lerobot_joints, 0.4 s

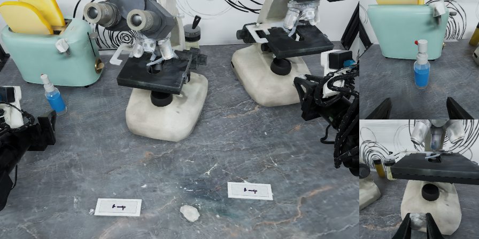R joints -8 102 25 71 -24 -2, 420 -289 127, 95 29 -10, 29 -96 1, 23. L joints 8 105 18 74 12 3, 393 327 76, 97 -7 -23, -7 -100 1, 72. Camera -59 3 553, 66 -1 -75, -4 -100 -2
{"right_j1.pos": -8.4, "right_j2.pos": 102.3, "right_j3.pos": 25.0, "right_j4.pos": 70.8, "right_j5.pos": -24.2, "right_j6.pos": -2.0, "right_grip.pos": 24, "left_j1.pos": 8.4, "left_j2.pos": 105.3, "left_j3.pos": 17.9, "left_j4.pos": 73.8, "left_j5.pos": 12.2, "left_j6.pos": 3.2, "left_grip.pos": 76}

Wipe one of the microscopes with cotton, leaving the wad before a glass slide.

{"right_j1.pos": 5.4, "right_j2.pos": 75.2, "right_j3.pos": 30.4, "right_j4.pos": 33.4, "right_j5.pos": -6.3, "right_j6.pos": -14.4, "right_grip.pos": 16, "left_j1.pos": 8.4, "left_j2.pos": 105.3, "left_j3.pos": 17.9, "left_j4.pos": 73.8, "left_j5.pos": 12.2, "left_j6.pos": 3.2, "left_grip.pos": 76}
